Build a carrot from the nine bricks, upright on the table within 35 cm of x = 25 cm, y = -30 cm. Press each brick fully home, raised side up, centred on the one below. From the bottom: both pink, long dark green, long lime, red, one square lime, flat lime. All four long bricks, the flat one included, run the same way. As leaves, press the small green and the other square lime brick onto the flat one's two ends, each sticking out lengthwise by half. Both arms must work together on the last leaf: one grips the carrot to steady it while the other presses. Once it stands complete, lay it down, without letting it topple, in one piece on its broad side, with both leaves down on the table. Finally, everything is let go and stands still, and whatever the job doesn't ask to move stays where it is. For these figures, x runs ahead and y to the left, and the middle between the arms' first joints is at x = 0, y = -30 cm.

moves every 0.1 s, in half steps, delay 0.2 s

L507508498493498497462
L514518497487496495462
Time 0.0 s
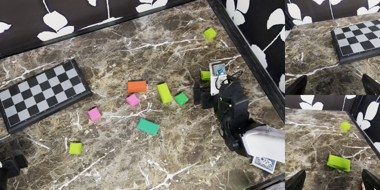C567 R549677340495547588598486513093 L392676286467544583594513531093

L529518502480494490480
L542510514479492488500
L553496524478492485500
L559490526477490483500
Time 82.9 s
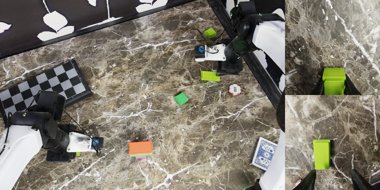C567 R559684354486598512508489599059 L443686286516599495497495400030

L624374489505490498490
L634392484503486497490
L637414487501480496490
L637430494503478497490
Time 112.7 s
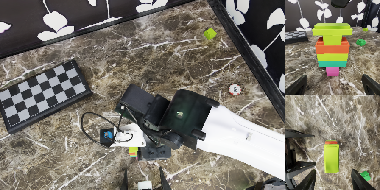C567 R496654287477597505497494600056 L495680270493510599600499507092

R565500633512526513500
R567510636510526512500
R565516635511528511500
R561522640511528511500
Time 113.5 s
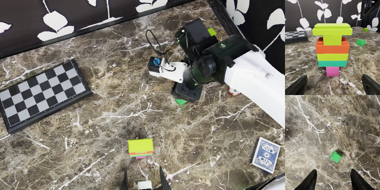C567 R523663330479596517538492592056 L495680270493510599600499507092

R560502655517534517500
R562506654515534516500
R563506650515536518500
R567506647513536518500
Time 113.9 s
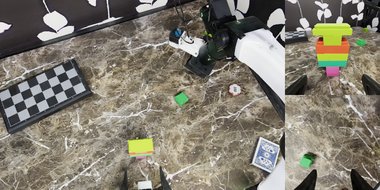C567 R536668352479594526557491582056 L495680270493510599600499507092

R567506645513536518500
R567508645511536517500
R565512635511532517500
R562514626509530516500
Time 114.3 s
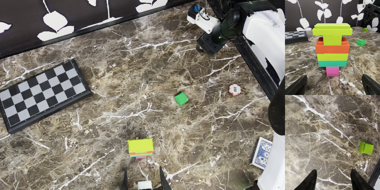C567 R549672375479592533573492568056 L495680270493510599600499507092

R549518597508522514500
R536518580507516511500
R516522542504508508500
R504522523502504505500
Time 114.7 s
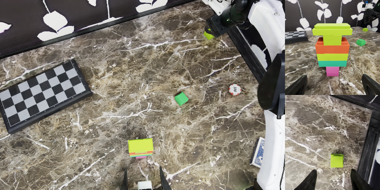C567 R558678393479589540582493557056 L495680270493510599600499507092

R499512508
R499504508
R498500510
R498500510
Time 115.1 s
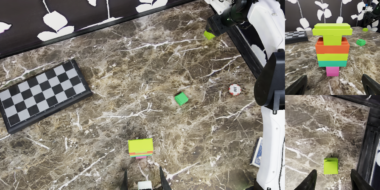C567 R559680395479589540583494556056 L495680270493510599600499507092

R498498510
R498498510
R499498508
R500500506
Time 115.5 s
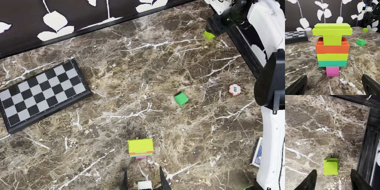C567 R559680395479589541583494556056 L495680270493510599600499507092

hold
hold
hold
hold
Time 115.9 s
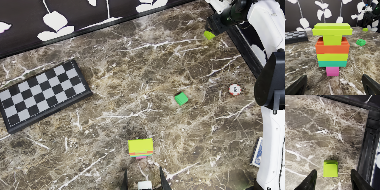C567 R559680396478588542583494556056 L495680270493510599600499507092

hold
R501518496496500500500 L503498516501502498500
R501534496 L503498531500504496500
R500546494492498499500 L500498556
R499552491490498498500 L499498572501502498500
R501544492492498499500 L501502565
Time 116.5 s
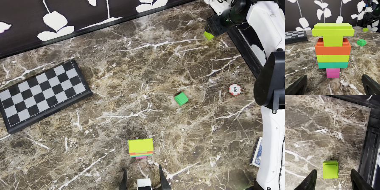C567 R559684396478589540583496556056 L494680273493511599600498507092

R500530494494498500500 L503510548500502504500
R499512497 L505518532500504506500
L505518526
L504512518
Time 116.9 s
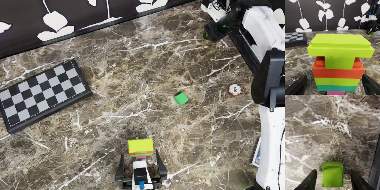C567 R559691394478591535583499556056 L492679282491511599600497509092

R500494500 L504508512502500501500
R499494502501498498490 L506508507502500501494
R499494502501498498490 L504508506500500500494
R499494502501500498460 L505510504500500500488
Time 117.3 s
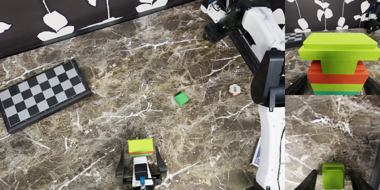C567 R559692394478591535583499556052 L492679284492510599600498508091

R500494500501500498460 L505510504500500500491
R500498496498500499470 L503510503500500500487
R500498494498500499470 L501506503500500500491
R500484489496500499470 L499500502500500500487
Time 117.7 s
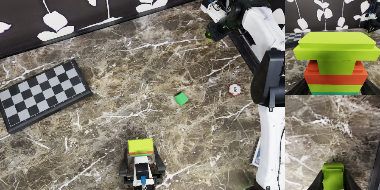C567 R559691394478591535583499556031 L493680284492511599600499508075

R500468487494500500490 L499496502501500498491
R494440481496496499490 L499498502500500500460
R490418481501494498490 L499498502502500501460
R473418452503486499490 L499500502500500500460
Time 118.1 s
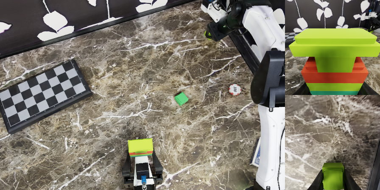C567 R559688394478591535583499556031 L493681284492511599600499508063

R458402431507478498490 L500500500500500500460
R441392401509470499490 L500500500501500498460
R422390396513462499490
R414410382513458500490
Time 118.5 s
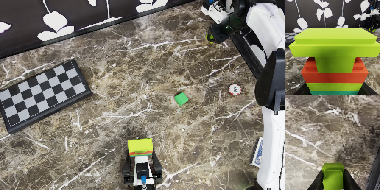C567 R556683383477593528579501561031 L493681284492511599600499508063

R415430372508454501490
R422442366506454500490
R424442367508454501490
R423442364507452503490
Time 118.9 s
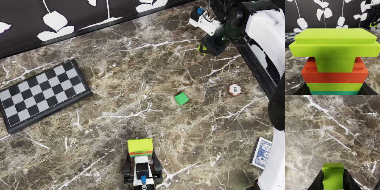C567 R544673362472593522564501577031 L493681284492510599600499508063

R423440362509452505490
R424442361509452505490
R429448354505452504490
R429450352504452506490
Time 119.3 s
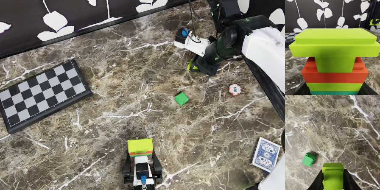C567 R531666341467593517544499590031 L493681284492510599600498508063

R432454351502454505490
R435458350502456505490
R435458350502458505490
R436462352504462508490
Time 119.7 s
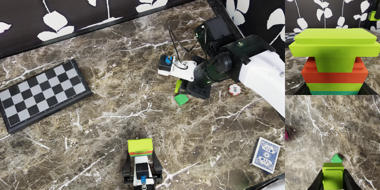C567 R518659319461592510519497598031 L493681284492510599600498508063

R439464355504466508490
R449476374502476507490
R456484394502486507490
R477504425499496502490
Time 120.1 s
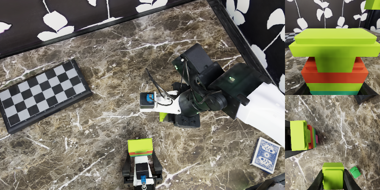C567 R506653296456590503496494600031 L493681284492510599600498508063

R487516448497504501490
R498512476500508500490
R502504490502508501490
R503494499505506504490
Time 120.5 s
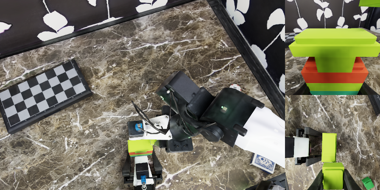C567 R502656286457590498491497600031 L493681284492510599600498508063

R503492499505504504490
R503492497505504504490
R505492498505504504490
R503494497
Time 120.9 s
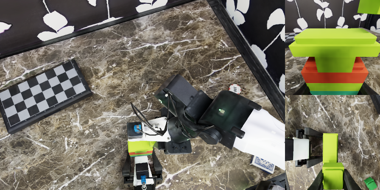C567 R502656286456590500493497600031 L493681284492510599600498508063

R503496499
hold
hold
hold
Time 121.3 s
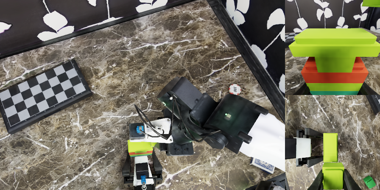C567 R503655285455589502494495600031 L493681284492510599600498508063

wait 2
R493502497
R487504495499500497490
R485510494
R486516497496502494490
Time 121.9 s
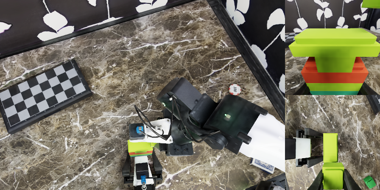C567 R502655285455589502494495600031 L493681284492510599600498508063

R489520502494502493490
R492524504495502492490
R494516504496502494490
R495508502
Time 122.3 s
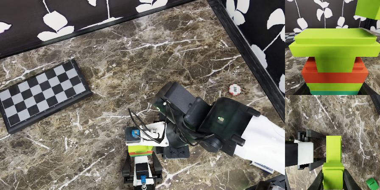C567 R501657284457590500494497600031 L493681284492510599600498508063

R496504505
R496504505
R496504505
R496504505
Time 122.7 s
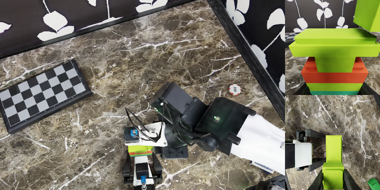C567 R501658284458591500494497600031 L493681284492510599600498508063

R496502505
R497498503
R497494503
R497494503
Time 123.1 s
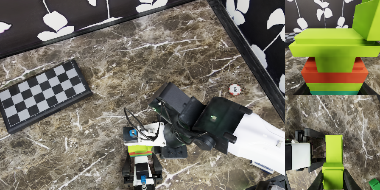C567 R501659284459591499494498600031 L493681284492510599600498508063

R497494501
R499498502
hold
hold
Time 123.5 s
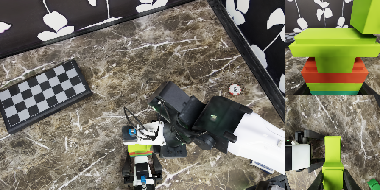C567 R500658284458591500495498600031 L493681284492510599600498508063

hold
R502504501
R503506503
R503506503
R502506501
R502506501
R502506501
R502508501
R502508501
R502508501
R503510499
R503510499
R504508500
R505508498
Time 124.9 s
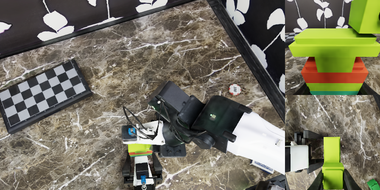C567 R500658285458591500495498600031 L493681284492510599600498508063

R503506497
R501502496
hold
R501502496
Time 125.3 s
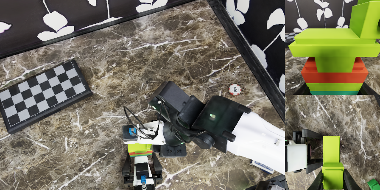C567 R500659285458591500495498600031 L493681284492510599600498508063

hold
R501502496
R501502496
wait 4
R502500494
R501500492
R502500494
R502500494
R502500494
R502500494
R502500494
R502500494
R501500496
hold
hold
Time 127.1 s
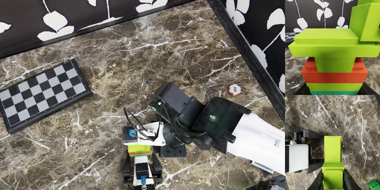C567 R500659284458591500494498600031 L493681284492510599600498508063

R503504499
R504508500499500497490
R506514500500500496490
R506518500
